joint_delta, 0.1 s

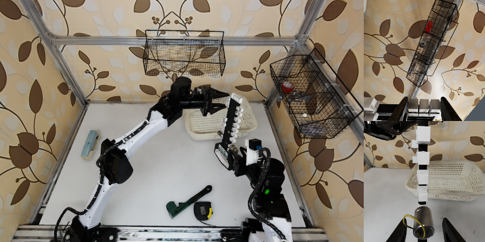R joints -6 30 25 -10 -25 2, 265 -259 229, 91 34 -25, 31 -94 -15, 46. L joints -41 138 139 -9 42 -108, 417 -213 352, 11 -99 -7, 37 -2 93, 40. Camera -116 -59 889, 63 1 -78, 1 -100 -1

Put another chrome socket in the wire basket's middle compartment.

R501497495506491498501 L500500500500500500460
